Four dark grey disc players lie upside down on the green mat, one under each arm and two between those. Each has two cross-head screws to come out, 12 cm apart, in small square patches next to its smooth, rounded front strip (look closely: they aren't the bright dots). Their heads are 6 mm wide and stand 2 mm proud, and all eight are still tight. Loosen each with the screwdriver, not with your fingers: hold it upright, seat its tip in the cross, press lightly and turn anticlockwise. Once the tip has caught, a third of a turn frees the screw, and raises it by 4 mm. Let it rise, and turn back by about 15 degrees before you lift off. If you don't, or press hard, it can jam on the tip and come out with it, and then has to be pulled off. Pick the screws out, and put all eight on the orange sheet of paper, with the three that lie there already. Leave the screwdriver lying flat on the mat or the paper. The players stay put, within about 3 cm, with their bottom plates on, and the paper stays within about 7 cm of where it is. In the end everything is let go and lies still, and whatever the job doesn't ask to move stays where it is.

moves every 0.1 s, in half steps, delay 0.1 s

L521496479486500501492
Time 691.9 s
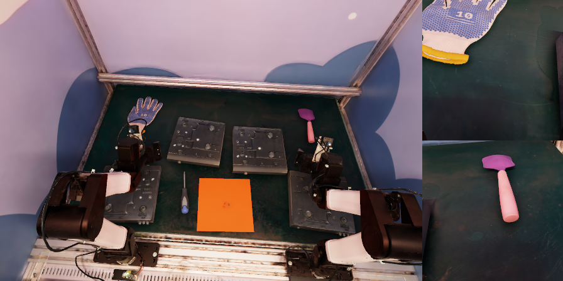C557 R600694362517544588598502480098 L438696372498554584599492507099

L540492457470500500492
L558484441460500500488
L558472438457498500492
L552486430450494503488
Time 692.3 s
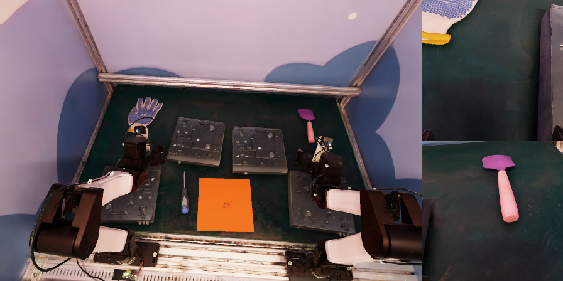C557 R600694362517544588598502480098 L447694366502565576600493504084

L547502416442494504492
L545504410441492505488
L542498407441492505492
L543492409444492505488
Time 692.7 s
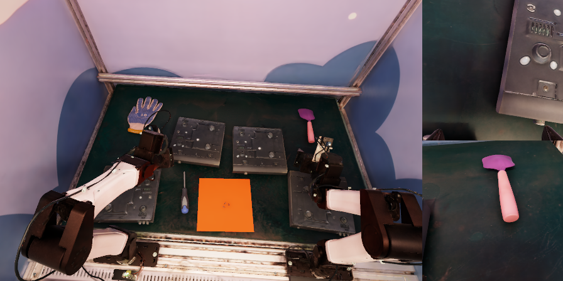C557 R600694362517544588598502480098 L458693356502583556600495504069

L541492408442492507492
L539500407440492508488
L538502402439492509492
L538498405442492507488
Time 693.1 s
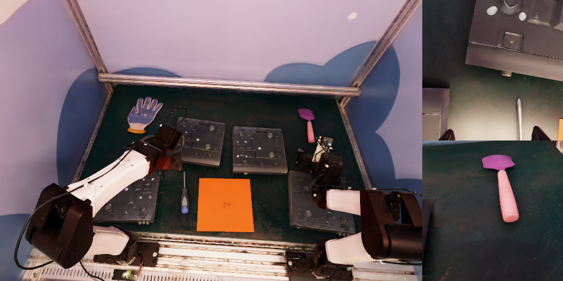C557 R600694362517544588598502480098 L467691346500594535600498505054

L533496412446494506491
L524496423454494505495
L511498439466494506500
L508496448471494505492
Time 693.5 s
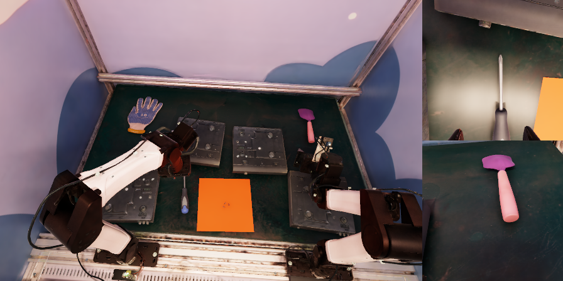C557 R600694362517544588598502480098 L474690338499599516600500506045

L507494454474496505492
L512492460475498504500
L511492461478498504500
L506494462480498503500
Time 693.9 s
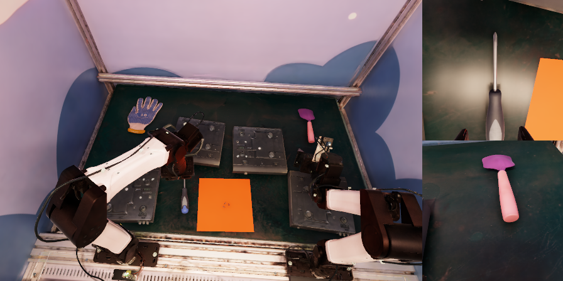C557 R600694362517544588598502480098 L476690334499600508600501507038

L505494464481498505500
L506494465481498505500
L507492467481498505500
L504494472484498505500
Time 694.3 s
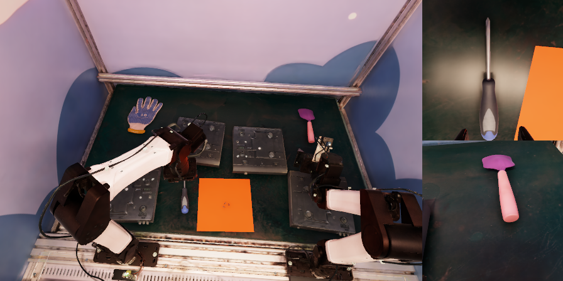C557 R600694362517544588598502480098 L479690332499600503600501507038

L497494477486498505500
L494496479489500506500
L493494480491500505500
L494494482491500505500
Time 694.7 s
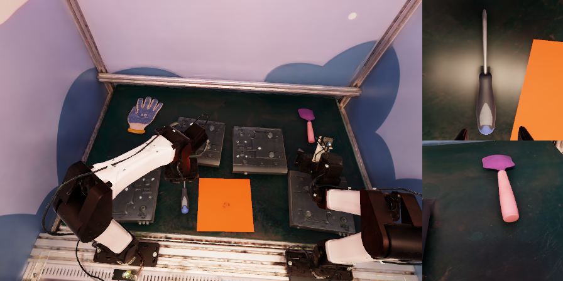C557 R600694362517544588598502480098 L479690331499600501600501507038

L494494482491500505500
L493496485492500503500
L494498489495500504500
L497500492
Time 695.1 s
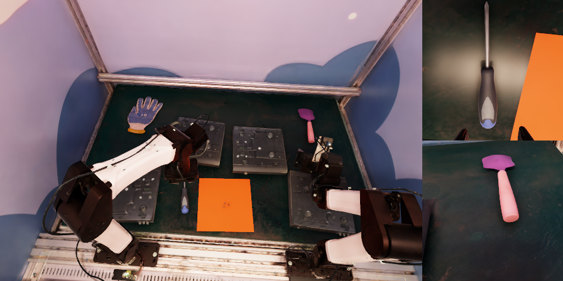C557 R600694362517544588598502480098 L479689329498600498600502507038

hold
hold
hold
hold
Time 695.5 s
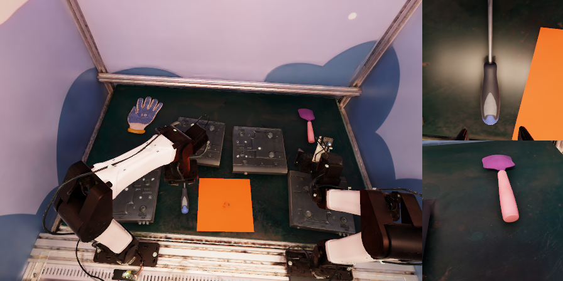C557 R600694362517544588598502480098 L478689328497600497600503507038

L498530504
L495560506
L494568505
L493576508
L500566513
L500562513
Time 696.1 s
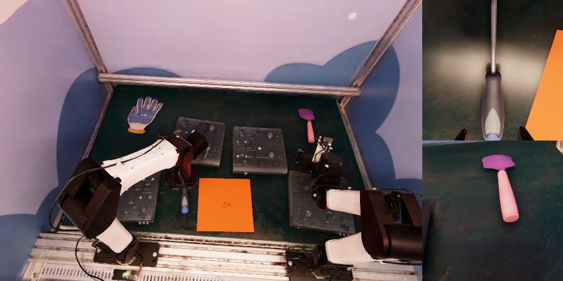C557 R600694362517544588598502480098 L478699328496600496600504507038

L499548511
L499542511
L497536510
L495536506
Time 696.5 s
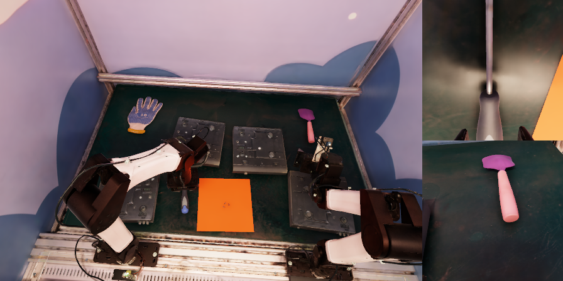C557 R600694362517544588598502480098 L478705328497600496600504507038

L492534503
L492530503
L492530503
L491530502
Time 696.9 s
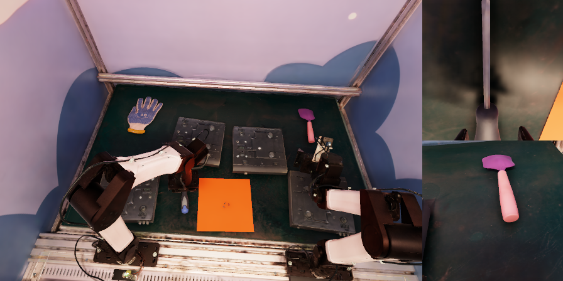C557 R600694362517544588598502480098 L479709329497600497600503507038

L491528502
L490522500
L491516502
L490512500
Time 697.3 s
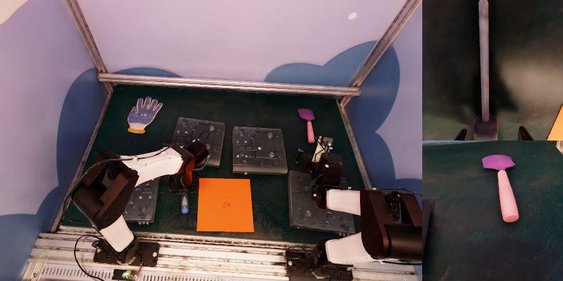C557 R600694362517544588598502480098 L479711329498600497600503507038

L489512499
L488512497
L488512497
L489508499
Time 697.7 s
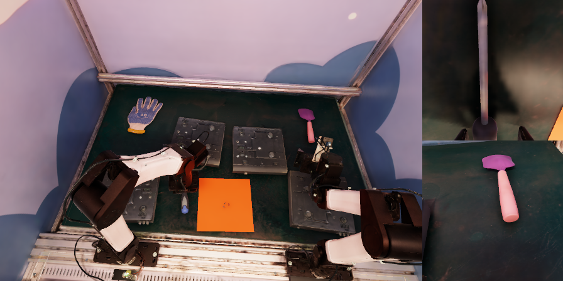C557 R600694362517544588598502480098 L478712329497600497600503508038

L494504502
L497502502
hold
L497508500
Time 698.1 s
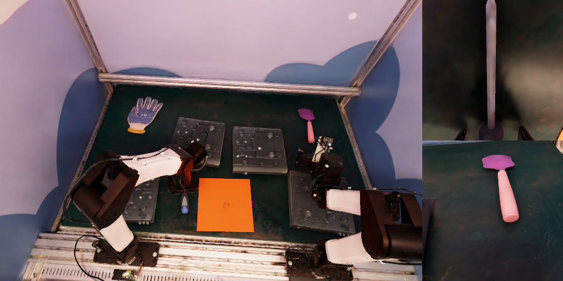C557 R600694362517544588598502480098 L478712329497600498600503507038

L497512500
L500516500
L501518502
L500500500
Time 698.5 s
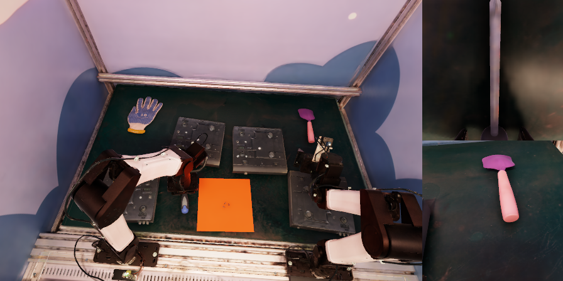C557 R600694362517544588598502480098 L477714329497600497600503507038

L500500500
L500498500
L500496500
hold
L501494502
L501492502
L501492502502500499462
L501494502502500499462
L501494502502500499483
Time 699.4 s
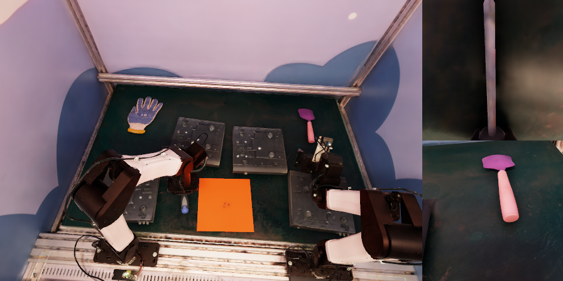C557 R600694362517544588598502480098 L477714329497600497600503507018

L501494502502500499483
L501494502502500499483
L501494502
L501494502
L501494502
L501494502
L501494502
L501494502
L501494502
L500496500
hold
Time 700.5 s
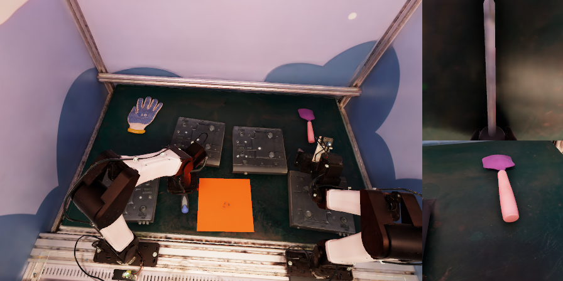C557 R600694362517544588598502480098 L478713329497600498600503507018

hold
hold
hold
R500476500497490500476 L500458500
R498454501493480498476 L501416502
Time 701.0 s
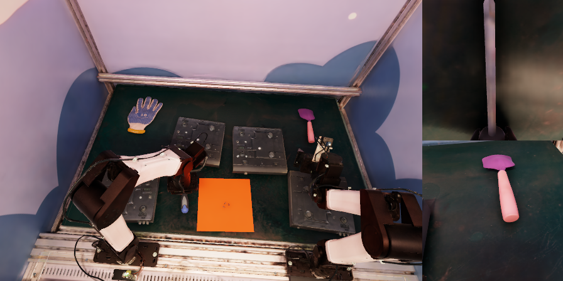C557 R600695362516545588598502481088 L477712328497600497600503507018

R493442500492474496471 L511392504495492494490
R488436504494472495483 L518390507487486487490
R482464496488472497491 L512416496479482486490
R467482483483472498490 L525436490472480486490
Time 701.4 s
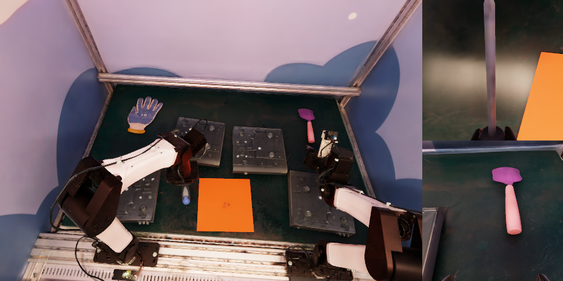C557 R599685363507545589600501491059 L480695333503600499599497511018

R454480473486472498490 L545444493469478483490
R448470472490472497494 L558452501469480483490
R436466469493472498500 L566466504469478483490
R423470466493472498500 L569472505466478486490
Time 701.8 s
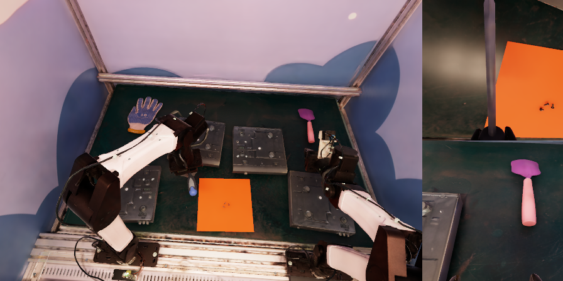C557 R593682358497550586600500503050 L487685335512599491598490519018

R417476461493474498500 L575472508468476484490
R419478457493476498500 L557484502468458492490
R423480456492478496500 L533498490469440499490
R429486454492480496500 L517506482468428507490
